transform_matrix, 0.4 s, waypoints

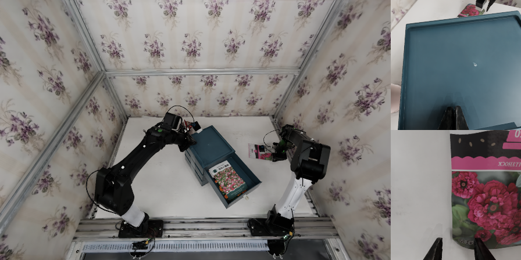R 365 -432 29, 4 3 -100, 98 -19 3, 32. L 341 52 233, 27 -69 -67, -93 -36 -1, 0. Camera -133 49 889, 65 0 -76, -1 -100 0
right matrix: 0.189 0.981 0.037 0.365 0.981 -0.190 0.031 -0.432 0.038 0.031 -0.999 0.029; gripper: 0.032
left matrix: 0.235 -0.933 0.273 0.341 -0.627 -0.360 -0.691 0.052 0.742 -0.009 -0.670 0.233; gripper: 0.000

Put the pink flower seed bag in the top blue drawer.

right matrix: 0.212 0.977 -0.018 0.361 0.976 -0.211 0.053 -0.431 0.048 -0.029 -0.998 0.009; gripper: 0.034
left matrix: 0.268 -0.929 0.255 0.339 -0.655 -0.370 -0.658 0.056 0.706 0.009 -0.708 0.220
